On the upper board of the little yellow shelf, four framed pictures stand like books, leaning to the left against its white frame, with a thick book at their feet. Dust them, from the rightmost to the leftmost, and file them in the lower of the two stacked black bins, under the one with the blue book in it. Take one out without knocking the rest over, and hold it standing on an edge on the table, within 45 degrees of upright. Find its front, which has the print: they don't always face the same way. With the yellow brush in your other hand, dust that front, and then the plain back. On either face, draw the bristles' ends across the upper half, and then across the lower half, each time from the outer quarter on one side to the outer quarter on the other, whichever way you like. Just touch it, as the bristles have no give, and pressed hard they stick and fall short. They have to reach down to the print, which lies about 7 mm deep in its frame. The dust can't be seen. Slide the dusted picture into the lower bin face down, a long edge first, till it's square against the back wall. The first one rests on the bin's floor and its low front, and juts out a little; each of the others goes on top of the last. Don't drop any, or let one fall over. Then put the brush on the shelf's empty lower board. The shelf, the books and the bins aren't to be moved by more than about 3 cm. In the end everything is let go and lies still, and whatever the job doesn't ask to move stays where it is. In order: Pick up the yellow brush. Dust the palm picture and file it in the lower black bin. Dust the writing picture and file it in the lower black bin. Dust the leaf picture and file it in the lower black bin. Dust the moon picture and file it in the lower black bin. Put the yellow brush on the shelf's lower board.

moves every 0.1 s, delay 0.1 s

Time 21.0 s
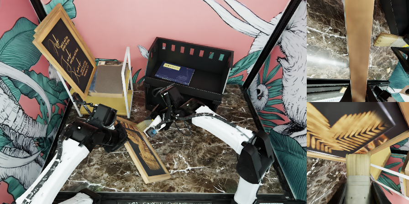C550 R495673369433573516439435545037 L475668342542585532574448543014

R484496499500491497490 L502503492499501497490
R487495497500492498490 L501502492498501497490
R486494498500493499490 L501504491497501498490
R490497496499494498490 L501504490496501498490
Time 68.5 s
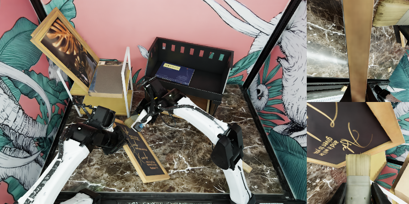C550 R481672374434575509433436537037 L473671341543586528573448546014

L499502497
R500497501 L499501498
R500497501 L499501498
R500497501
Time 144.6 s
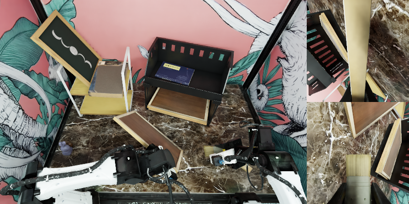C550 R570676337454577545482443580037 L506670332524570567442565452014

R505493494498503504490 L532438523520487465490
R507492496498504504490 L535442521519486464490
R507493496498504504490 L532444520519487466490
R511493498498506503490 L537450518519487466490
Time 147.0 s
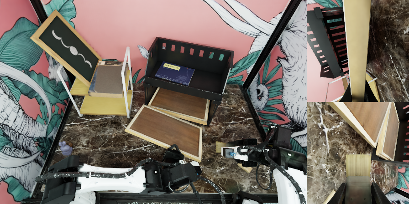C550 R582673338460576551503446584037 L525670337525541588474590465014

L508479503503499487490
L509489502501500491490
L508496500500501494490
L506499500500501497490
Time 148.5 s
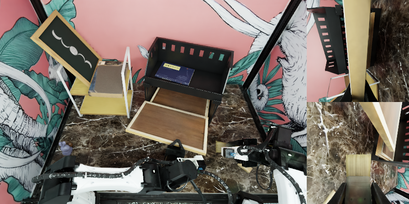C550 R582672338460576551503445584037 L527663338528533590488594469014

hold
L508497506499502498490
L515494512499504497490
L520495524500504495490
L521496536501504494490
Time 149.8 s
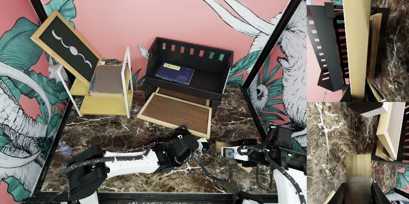C550 R582672338460576551503445584037 L537671361530534589487594469014

L520500540503504492490
L520499540504504493490
L520499540504504493490
L521499541504504493490
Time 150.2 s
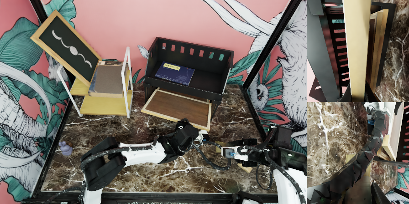C550 R582672338460576551503445584037 L540677374529534589487594468014

L520498540504505493490
L520498541504505493490
L519498541504504493490
L518495535504504493490
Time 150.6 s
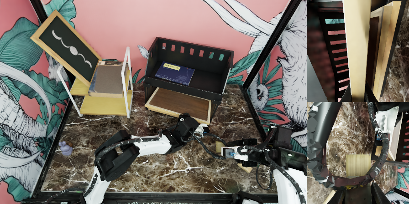C550 R582672338460576551503445584037 L544683387529535589487594468014

L517495532505504492490
L516497530506504491490
L514500524507504491490
L511505518507503492490
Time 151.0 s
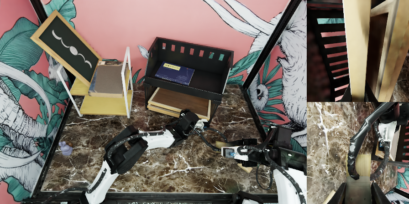C550 R582672338460576551503445584037 L548689396529534589487594468014

L506511510504504495490
L504518506501504499490
L501516503494504502514
L497515501488504505514
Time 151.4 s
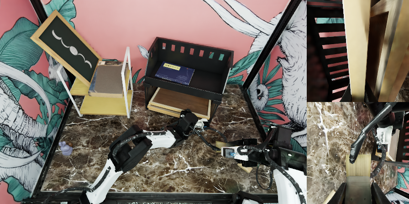C550 R582672338460576551503445584037 L549692398529531590490595471014

L495509497482504505520
L493504492478503505508
L489510478477503506500
L484517464477503508500
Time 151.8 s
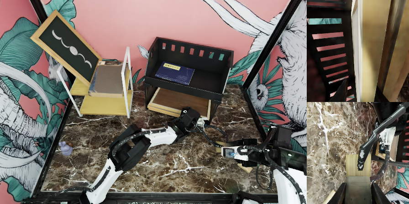C550 R582672338460576551503445584037 L549692399528541587485591462034

L482511458484502506500
L480506458490501504500
L483502459493501502500
L485496463494501501500
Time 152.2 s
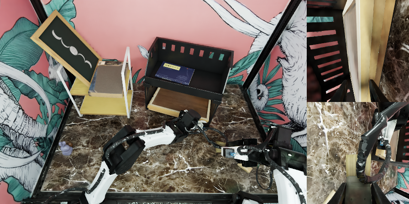C550 R582672338460576551503445584037 L545691391526550583482587454034

L478491470494500496500
L468490473493499492500
L459492476492498487500
L459490479493498482500
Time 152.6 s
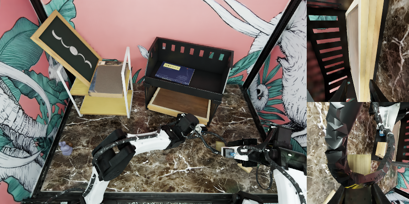C550 R582672338460576551503445584037 L540685383527549583485587453035

L468494486493499483500
L468494490493499482500
L468495489493499480500
L466499487493500482500
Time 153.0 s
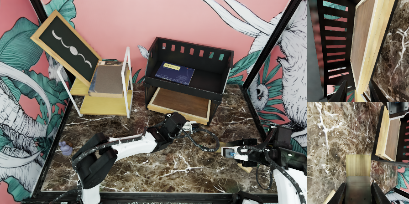C550 R582672338460576551503445584037 L528678381530545584502588453035

L464496488493499481500
L465493490494499480500
L465495489493500480500
L464496490493499480500
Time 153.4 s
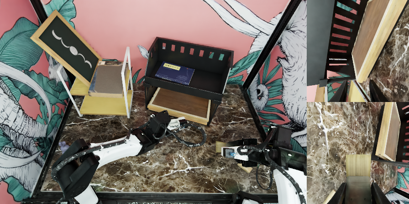C550 R582672338460576551503445584037 L515673380532540586519586453035

L464496490493499480500
L466498490493500481500
L465498490493500481500
L466498490493500481500
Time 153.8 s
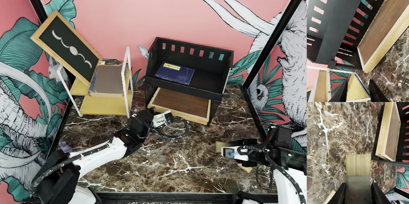C550 R582672338460576551503445584037 L502666380533533588538581455035

L467499490493500482500
L467500491493500482500
L467502491493500482500
L468504492493500482500
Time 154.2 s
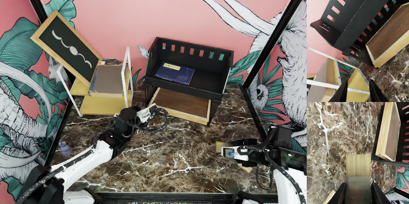C550 R582672338460576551503445584037 L488658381531526591555573460035

L469504492493501482500
L470504493493501482500
L472505494493502482500
L473506495492502482500
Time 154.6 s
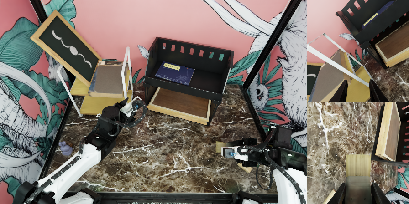C550 R582672338460576551503445584037 L474651382527518594570563467035

L473507496492502482500
L474507497492503482500
L475505498493503482500
L475502499493503481500
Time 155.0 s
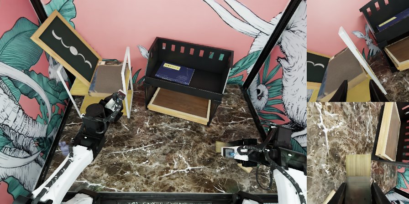C550 R582672338460576551503445584037 L461646383523513597582551474035

L477498500494504481500
L477493502495504480505
L477491504496504480505
L478494505495504480500
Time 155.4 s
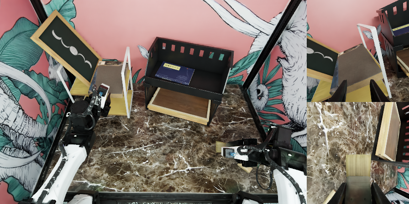C550 R582672338460576551503445584037 L448640385518508598591537481038

L478497508494505480500
L478498510494505479500
L478498510495505479500
L478497511495505478500
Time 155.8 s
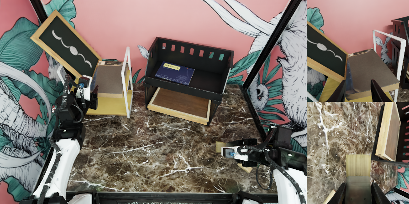C550 R582672338460576551503445584037 L436633389513504599597522486039

L477496512496505478500
L477493512497504478500
L476493512497504478500
L476493513497504478500
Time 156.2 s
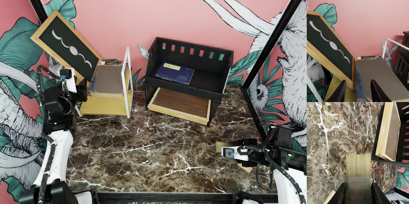C550 R582672338460576551503445584037 L424628393509501600600504491039

L475494514497504478500
L475496515496504478500
L474498515496504478500
L474499515495504478500
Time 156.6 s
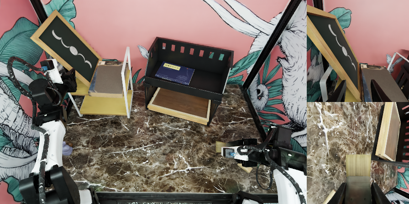C550 R582672338460576551503445584037 L413621398504497600599486495039

L475503515494505478500
L479508514493505479500
L483514512492506480500
L487518510491506482500
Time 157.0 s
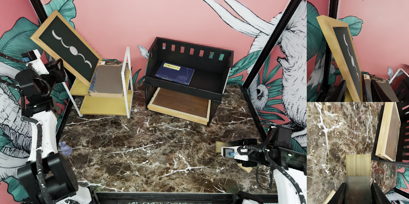C550 R582672338460576551503445584037 L402614403500494600596471498039

L494520507492506486500
L496520507492506487500
L497521506492506489500
L496520506492506489500
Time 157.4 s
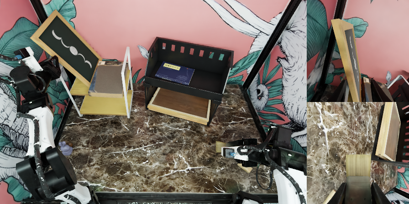C550 R582672338460576551503445584037 L398613405499495600593462498039

L496521506492506490500
L497521506492506490500
L497521506492506490500
L497521505492506490500
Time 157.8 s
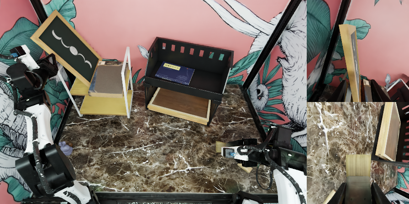C550 R582672338460576551503445584037 L395612407499495600591458499039

L499522504492506491500
L502523503493506493500
L504524502493506494500
L504524502493506494500
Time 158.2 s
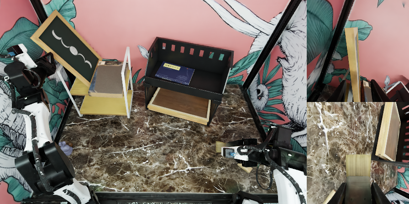C550 R582672338460576551503445584037 L393611407498495600589455500039

L505524502493506495500
L505524502493506495500
L504523502493505495500
L503520502494504496500
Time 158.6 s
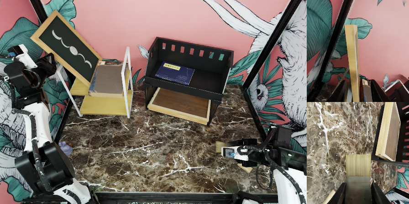C550 R582672338460576551503445584037 L394613407500497600588453498039

L502516501496503497500
L501511501497502498500
L500504500
hold
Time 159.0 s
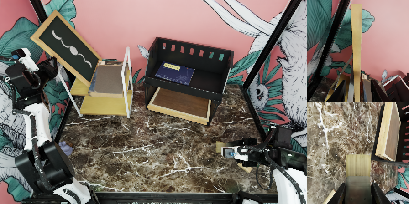C550 R582672338460576551503445584037 L394618408504502600586450498039

L500497500
L500496500
L500496500
L500496500
L500496500
L500496500
L500496500
L500496500
L499494508503499502500
L498491517504498503500
L498493527503498502500
L500496533
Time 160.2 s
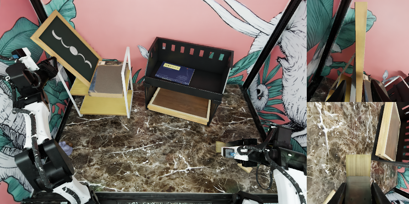C550 R582672338460576551503445584037 L393618410503502600586450499039

L502497531501499501500
L502498527
L501496518501499501488
L501496512501500501488
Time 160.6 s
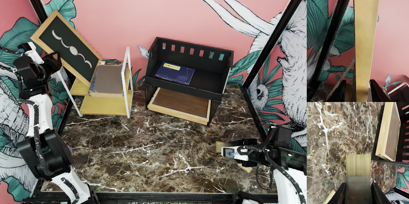C550 R582672338460576551503445584037 L393619420503502600587450498037

L501497506500500500466
L502498504500500500472
L499501503499499500487
L500501502499499500487
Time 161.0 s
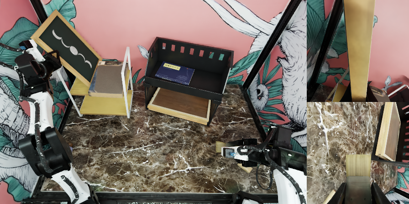C550 R582672338460576551503445584037 L394617422503501600587451498014

L499501502499499500487
L502488500503499503490
L504476497506499506490
L507462495508499509490
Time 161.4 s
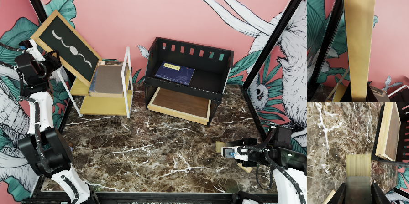C550 R582672338460576551503445584037 L394617422503501600587451498014

L509448493510499512490
L510436492511499514490
L510425489512500514490
L514422478514500509490
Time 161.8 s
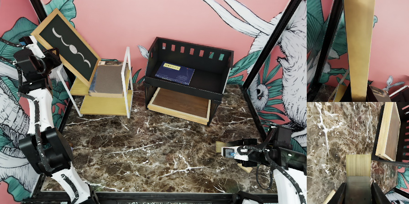C550 R582672338460576551503445584037 L394613423502504600589455500014

L514433478514501507490
L518440470514501501490
L522440459515502494490
L522436459517501496490
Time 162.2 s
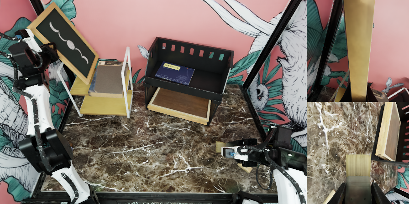C550 R582672338460576551503445584037 L395608422501504600589455501014

L521434462519502499490
L519436470519503502490
L522440465519503497490
L525444456520504490490
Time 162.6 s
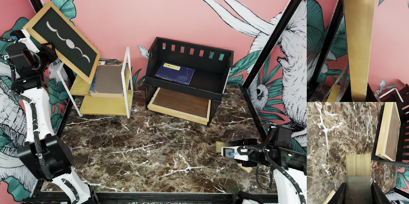C550 R582672338460576551503445584037 L396604416499503600586448502014

L524443457520504492490
L522434464522503498490
L518429472524503504490
L521433463525503499490
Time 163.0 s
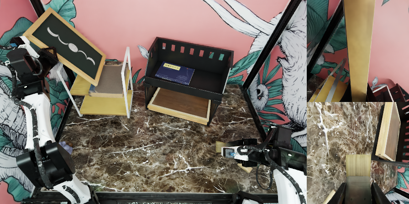C550 R582672338460576551503445584037 L399606411499503600578437502014

L520439465523503499490
L525440454523505493490
L522435460524505497490
L520436465523504500490
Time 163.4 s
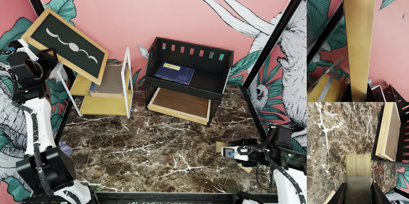C550 R582672338460576551503445584037 L401605407500500600572430500014

L523436460524506497490
L526442451523508491490
L525446454521508493490
L522443462521507498490
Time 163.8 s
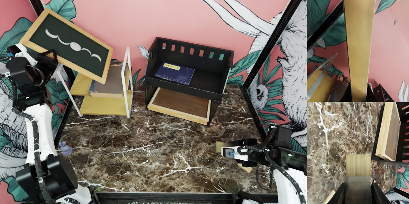C550 R582672338460576551503445584037 L404604401502496600563422496014

L523441459522508496490
L527450452518512493490
L533457443514517489490
L531454452515515494490
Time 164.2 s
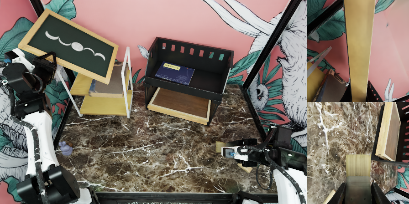C550 R582672338460576551503445584037 L407601394506492599552415490014

R498500501500499500490 L538460455510517497490
R496500503500498499490 L543471459505519499490
R492500506500496499490 L545485459500521502490
R489499509501495498490 L547495460497522503490
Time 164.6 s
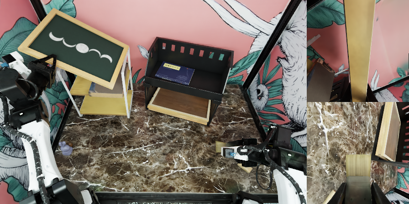C550 R582672338460576551502445584037 L415597384520490598543411482014

R487498512501494498490 L548503462497523506490
R487497515502495498490 L547509465496524508490
R485496518502495497490 L545514467497524511490
R483494520503494497490 L544516468498525512490
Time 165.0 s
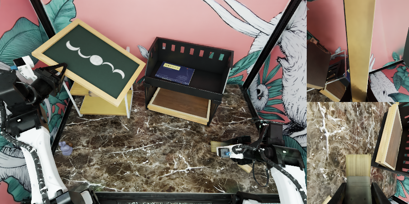C550 R577673340456577547495446584037 L426600376540498592540410481014

R481493522504494497490 L544517468500524512490
R480492523505494497490 L546517466501525512490
R478491524506494497490 L547518466502524511490
R476490525506493497490 L548520465501524510490
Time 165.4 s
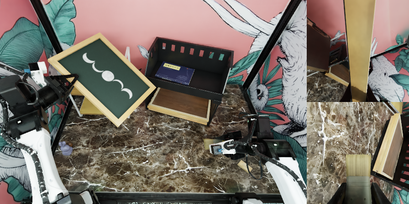C550 R570673344454578543485446583037 L435608371556508583545413478014

R474490526507493497490 L547522466499522509490
R472490526507493497490 L545524467497520509490
R470491526507492497490 L543525468494516509490
R469490526508492498490 L541524469492513509490
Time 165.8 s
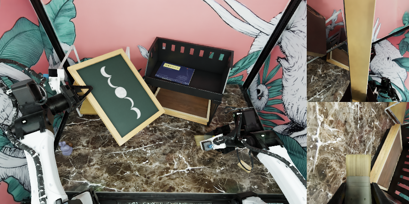C550 R561674349452579538475446580037 L447617365568519571548416476014

R466489526508491498490 L536524470489508510490
R465490526508491499490 L532524472487505511490
R462490525507490499490 L528526474484502512490
R461490524507490500490 L524528477482500512490
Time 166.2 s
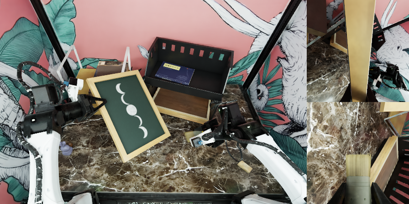C550 R550673355450579535465445575037 L457628360570538561557419485014

R458490522507488501490 L521530480481498510490
R457491521507487501490 L518531483480495509490
R455491519507486501490 L515533487480492507490
R453492517507485502490 L513537491479490506490
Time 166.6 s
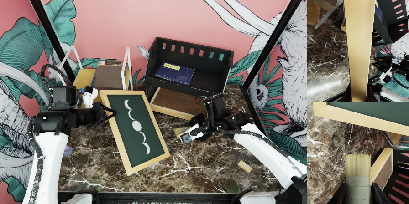C550 R538673360446579530456444570037 L465639355562559551568427501014

R452492514507484502490 L510542494477487505490
R451492512506484503490 L508544496477485505490
R450492509506483503490 L507544497479485504490
R449493508505483503490 L507543496481486503490
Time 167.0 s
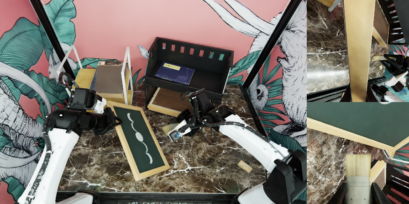C550 R524674365443579524446442561037 L468653353551576541575438524014

R449493506505483503490 L504535495487490501490
R449494505504484503490 L503527495492493499490
R450495504503485503490 L503517497497496497490
R451496503503485503490 L505510499500498495490
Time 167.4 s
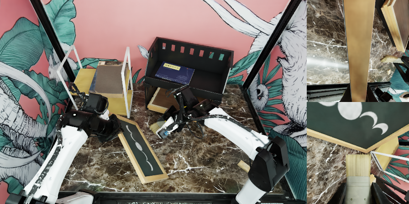C550 R510673368439577519439440551037 L468666351541586531576449540014

R452498503502486503490 L507505498501499495490
R455499502501487502490 L507505497501500495490
R467499499501490501490 L506503497501500496490
R471499499500492501490 L505504495499501496490
